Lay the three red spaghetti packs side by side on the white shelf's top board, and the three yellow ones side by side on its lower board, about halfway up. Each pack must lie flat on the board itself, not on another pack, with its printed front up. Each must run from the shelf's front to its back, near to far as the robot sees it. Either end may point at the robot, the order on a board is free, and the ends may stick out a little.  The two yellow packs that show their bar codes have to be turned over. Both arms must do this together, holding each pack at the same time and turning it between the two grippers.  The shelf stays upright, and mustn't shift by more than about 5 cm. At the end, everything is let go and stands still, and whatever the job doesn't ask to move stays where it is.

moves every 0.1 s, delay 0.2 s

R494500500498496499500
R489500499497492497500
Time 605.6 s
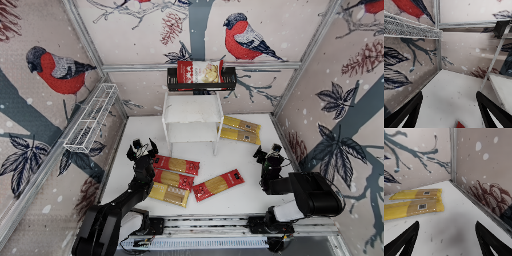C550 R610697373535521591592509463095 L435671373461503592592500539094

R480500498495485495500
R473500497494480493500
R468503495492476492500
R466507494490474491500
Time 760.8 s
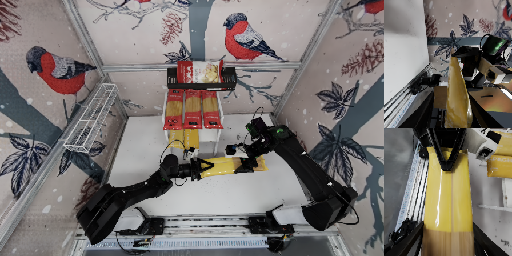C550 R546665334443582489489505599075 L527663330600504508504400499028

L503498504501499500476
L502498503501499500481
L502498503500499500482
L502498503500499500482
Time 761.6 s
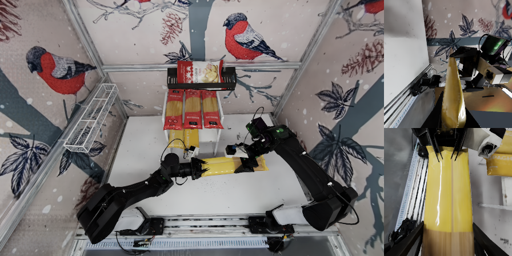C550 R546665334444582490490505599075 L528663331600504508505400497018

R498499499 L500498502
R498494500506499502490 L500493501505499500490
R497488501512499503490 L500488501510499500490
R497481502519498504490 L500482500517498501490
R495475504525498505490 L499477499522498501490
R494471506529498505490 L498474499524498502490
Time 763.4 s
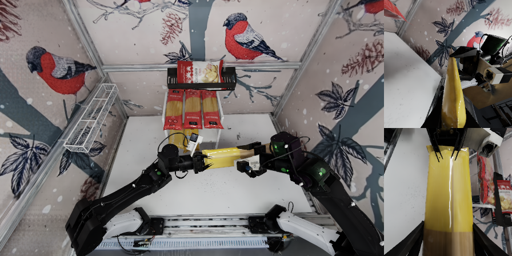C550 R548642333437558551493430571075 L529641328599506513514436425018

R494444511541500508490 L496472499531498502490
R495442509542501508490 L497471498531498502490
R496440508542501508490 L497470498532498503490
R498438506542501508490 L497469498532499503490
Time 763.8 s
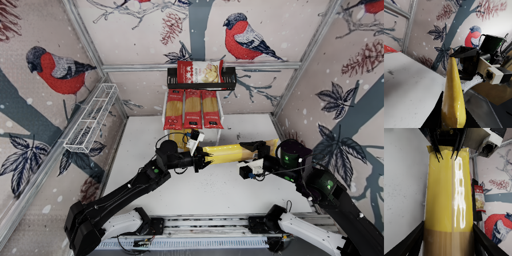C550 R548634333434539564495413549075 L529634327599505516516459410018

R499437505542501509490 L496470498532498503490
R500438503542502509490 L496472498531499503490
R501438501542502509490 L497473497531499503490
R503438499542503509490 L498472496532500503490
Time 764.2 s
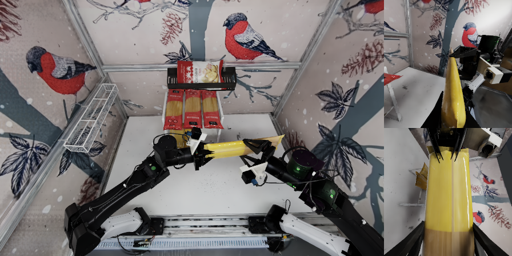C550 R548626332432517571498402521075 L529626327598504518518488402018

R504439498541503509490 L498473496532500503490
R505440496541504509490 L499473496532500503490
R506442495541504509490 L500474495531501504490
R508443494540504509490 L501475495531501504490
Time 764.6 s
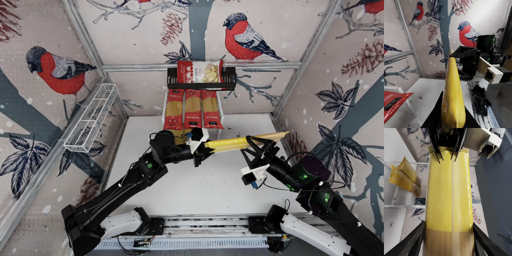C550 R547617332431493572502400492075 L529618327598502520519517403018

R509445493540504508490 L501476495531501504490
R508447491539504508490 L501477495531501504490
R508449491539504508490 L501478494531501505490
R508451491539505508490 L500478494531501505490
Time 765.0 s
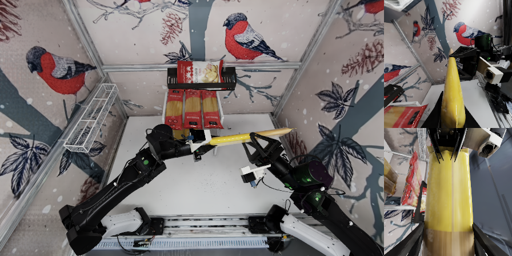C550 R547608331431470566505407464075 L529610327598499521519545413018

R508454491538505508490 L501480495531501505490
R508457491537505508490 L502481495531502505490
R509459491536506508490 L503482495530502506490
R510461492535506508490 L503483494530502506490
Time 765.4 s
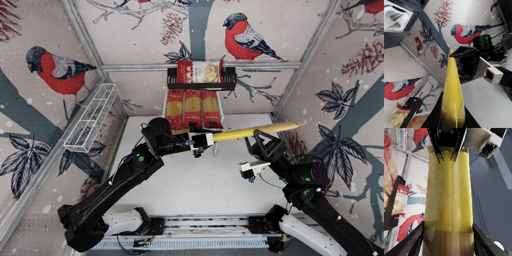C550 R547598330432450554509422438075 L528601327598497521517569430018

R510464492534506508490 L504484494530502506490
R510466493533506508490 L504485494530502507490
R510467493532506509490 L504485494530502507490
R509469494528506508490 L504487495527502506490
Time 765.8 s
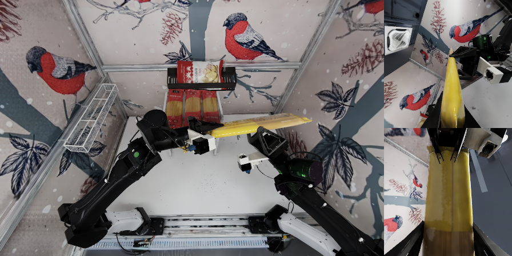C550 R547590330435433536512443419075 L528593327598495521514587453018

R508473496524506507490 L504491495524503505490
R505485501515506504490 L502489494518503501490
R501498509506506501490 L500485492515503498490
R498506514499505499520 L497480490513503494490
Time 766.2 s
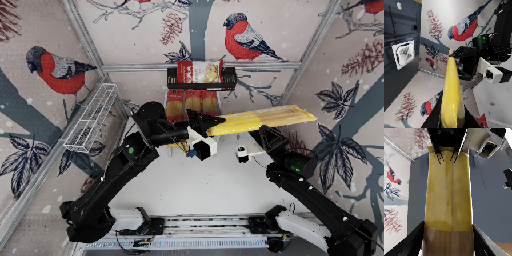C550 R546584329437425519515465408075 L527587326598494520511596475018

R495511519496504498520 L494474490512502492490
R492515523493504496518 L491469489513502490490
R498511525492505500500 L489465489513502488490
R505511524492507503500 L485458485521501487490
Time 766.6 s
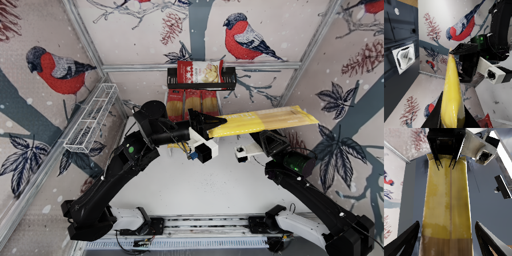C550 R544586327432428514515469406094 L529590327598498519506597476018

R511511522492507505500 L483454483528501487490
R513512521492507506500 L483454483531501487490
R515508520492507507500 L483454483529501487490
R517504517493507508500 L483454482524502486490
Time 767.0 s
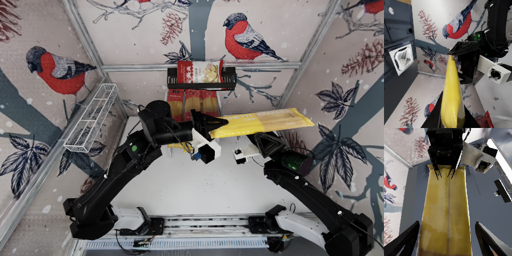C550 R542590328429431514514467407094 L529591328598499521504599485018

R518504516493507508500 L483454482520503485490
R518505517493507508500 L483454482517503485490
R518506518492507508500 L483454482516503485490
R516504519492507508500 L483454482515503485490
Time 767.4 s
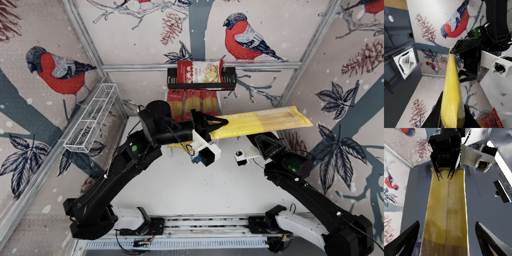C550 R544591327429431514514468406094 L529591328598499521503600492018

R514502519492507508500 L484455482514503485490
R513500519493507508500 L485456483514503485490
R512500520492507508500 L487458485513503486490
R512500521492507508500 L491464490511502487490
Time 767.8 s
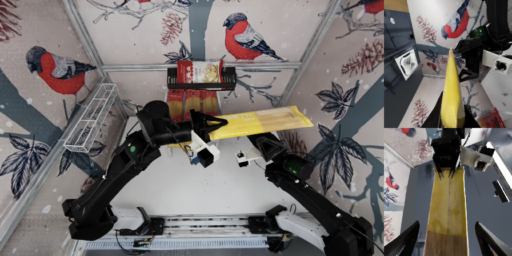C550 R545592326429431513514468406094 L528588326598496519505600495018

R512500522492507508500 L496473496509501490490
R512499521492506508500 L499483502506499493490
R511497518493506509500 L502492506503498496490
R510496515494505508500 L502497507501498498490
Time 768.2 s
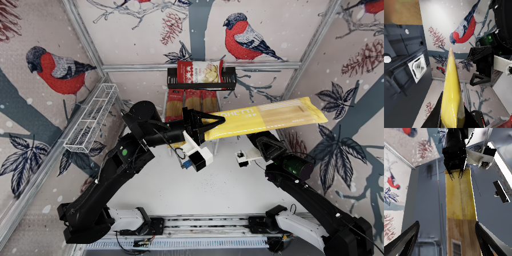C550 R546594328429431516512466407094 L525579321598484514515599504018

R509495511496504507500 L503501508
R507495508497503506500 L503503507
R505496506498503504500 L504504506
R504496502499502503500 L504504505
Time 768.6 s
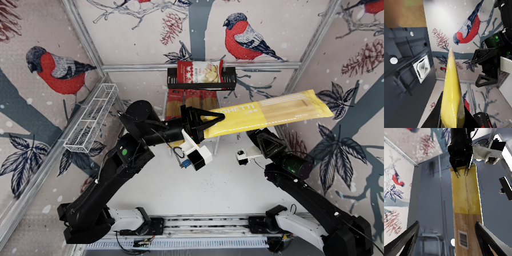C550 R547593331433429521511462408094 L525577322597482514517598506018

R502498500 L502503504
L500502502
R499499498
R499500497
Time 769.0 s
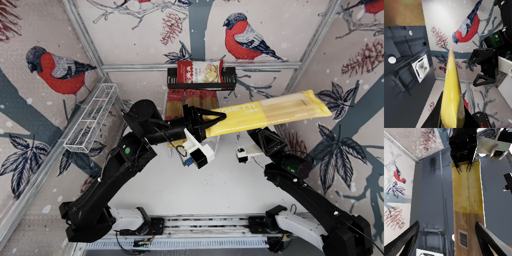C550 R548592332436427523510461408094 L526578324597483515516599506018

R499500498
R499500498
R499500498
R499500498
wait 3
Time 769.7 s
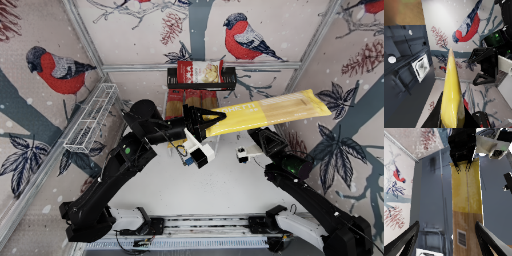C550 R549592332436427523510462408094 L526578324597483515516599505018

hold
R505510504496500499500 L491503492499497499490
R512520507491501499500 L483505486498494498490
R519530510485501499500 L474512480497492499490
R523535511482500500500 L469514476496491499490
R521533511482499500500 L472517480495491500490
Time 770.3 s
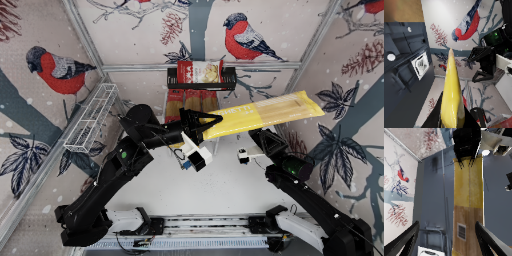C550 R553598334436430532506454411094 L520581320596482522517598504018

R518534512481498500500 L475526486493490502490
R517534512480497501500 L480535493491489504490
R516535511480497501500 L484544497490489506490
R514532510480496501500 L488550501489489508490
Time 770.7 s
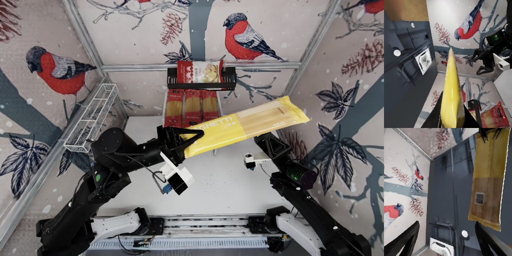C550 R561608337439436546503440420094 L508585311593480530520598503018

R512530510480496501500 L490551503490489509490
R511529509480496501500 L490550504491489509490
R506523507485496501500 L495536505493492507490
R504521507485496501500 L496535506494492506490
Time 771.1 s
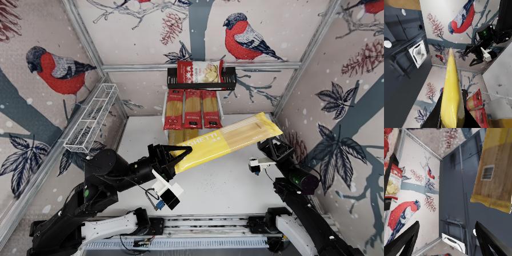C550 R566615339440443555503429430094 L503598309591489539514599496018

R504521508485496501500 L497536505494493506490
R506523508484497501500 L497543503494493506490
R504519506487497501500 L500535502495495506490
R502519506486496501500 L500537505495494507490
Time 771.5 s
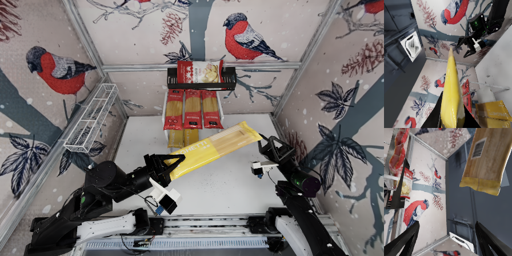C550 R568620340440449561504422438094 L498610310588495547510599491018

R502519505486496501500 L499537507495493507490
R504520505484497501500 L497543507495492507490
R503518504486497501500 L499535505496494507490
R502518505486496502500 L499536507496492507490
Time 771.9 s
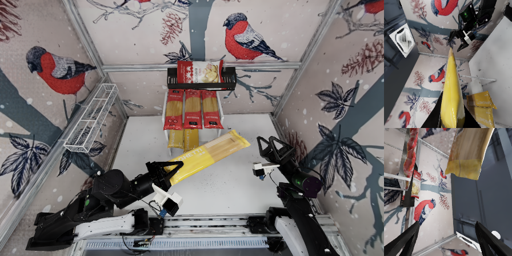C550 R569624341440455566504416446094 L495622312584503554505599487018

R502519505485496502500 L498537510496490507490
R502520505484496502500 L495543512496489507490
R501516503486497501500 L497534511497491506490
R501517503485496502500 L495532515498488507490
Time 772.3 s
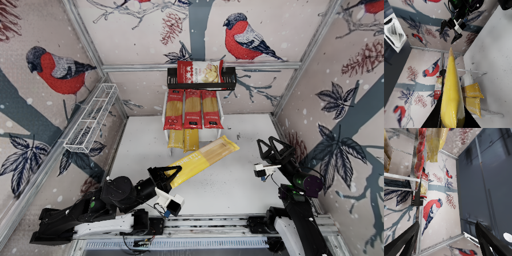C550 R571629342440464571505410458094 L492635314577512562499599483018

R502518502484496502500 L494532518500485507490
R502514501486497502500 L495529517500486506490
R501514500485496502500 L494528523501482505490
R500514500484496502500 L494522527503480504490
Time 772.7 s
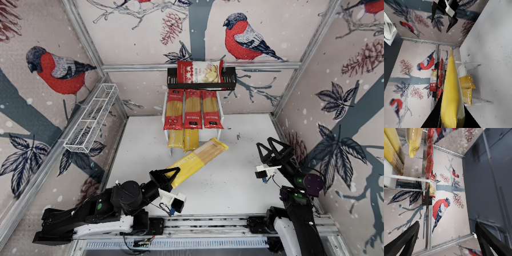C550 R572634343440472575505405469094 L489645319568517571494598482018

R501514499482496502500 L497519532504477502490
R501513498482496502500 L499517536506475502490
R501515497482496503500 L508514540506476502490
R501517496481496503500 L514511541507477501490
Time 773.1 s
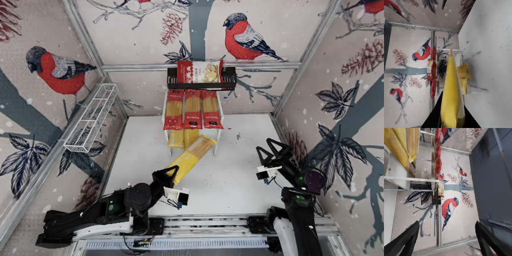C550 R573639344439484578507401485094 L487654329548518586493598483018

R499512496486496502500 L512503530506484500490
R498510495487496502500 L515500528507487499490
R498510495488496502500 L517500529507488498490
R499508495490497501500 L515498528507488498490
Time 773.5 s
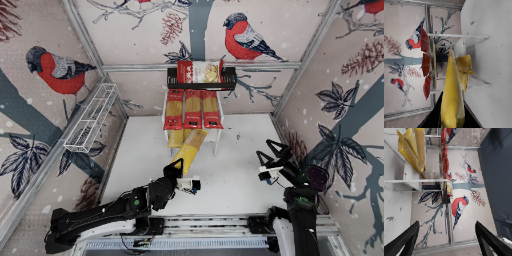C550 R574644343439495579509400501094 L491659339532516593493599485018

R499507495490497501500 L518503530507488499490
R499507494490497501500 L521506530506489500490
R499506494491497501500 L519503529506490499490
R499507494490497502500 L521504531506490499490
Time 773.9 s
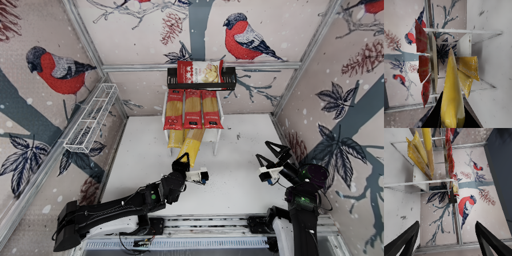C550 R575647343439503579510401511094 L497662349520512597494599489018

R498507494490496502500 L523498532507491498490
R498506494491496502500 L523493531508491497490
R499507495490496502500 L525492532508492496490
R499509495490496503500 L526493533509492496490
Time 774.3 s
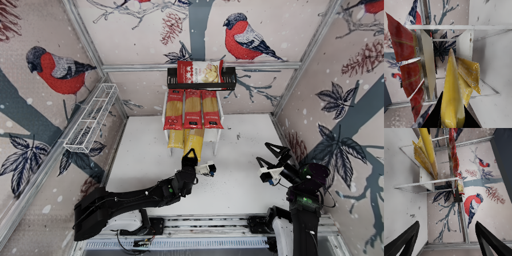C550 R576650342439509578511403520094 L503667358511509599493599492018

R499508496490496503500 L524495531508493496490
R498507495491496503500 L523500530507494498490
R497505495492496503500 L521501526506495499490
R497503495493496503500 L521502524506496499490
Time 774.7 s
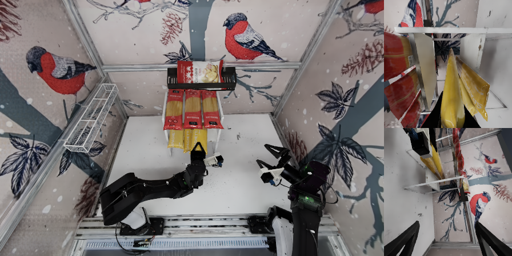C550 R576654341438516577512405529094 L510669368503503600496600498018

R497502495494497503500 L520502520505497500490
R498500496496497503500 L515501513503499501490
R497499496497497503500 L513501511502500501490
R498498497497497503500 L513502510502500502490
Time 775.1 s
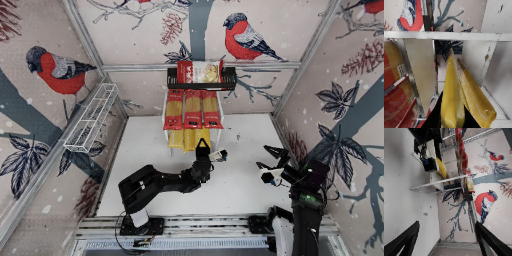C550 R576656341438519576513407534094 L513670374497498600498600502018

R497497497497496503500 L514505511
R497496497498496503500 L514508510501501504490
R497496497498496503500 L514509509500502505490
R497496496498496503500 L514508509500502504490
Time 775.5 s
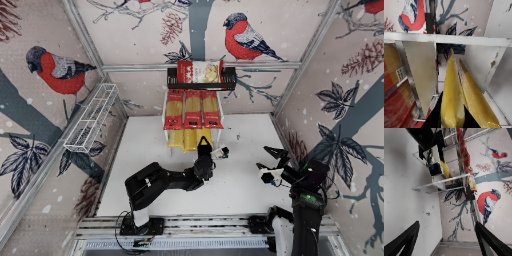C550 R577657340438521576514408537094 L515670376495496600500600504018

R497496496498496503500 L515507510500502504490
R496495497499496503500 L514507508500502504490
R496495497499496503500 L513507506500503505490
R496494497500496503500 L511506504499503505490
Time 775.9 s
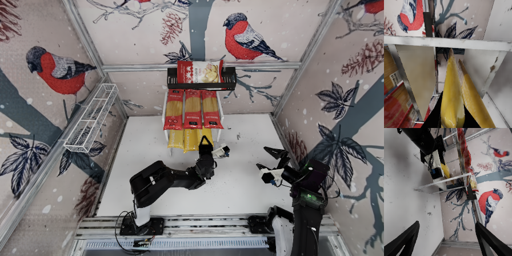C550 R577657340438522575514409538094 L516671378493495600501600505018

R496494497500496503500 L510506503499503505490
R497494498500497502500 L510505503499503505490
R498496499 L511506503499503505490
R499498499 L510506503499503504490
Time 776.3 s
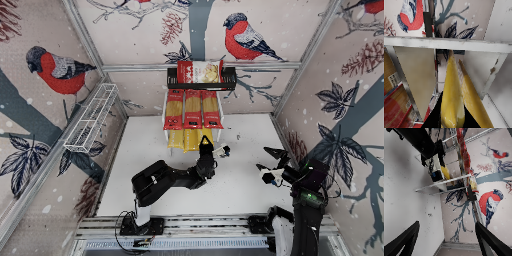C550 R576656340436521574514409538094 L516671378493495600500600505018

L508505502499503504490
L506503500499503503490
L505502500499503502490
L503502500
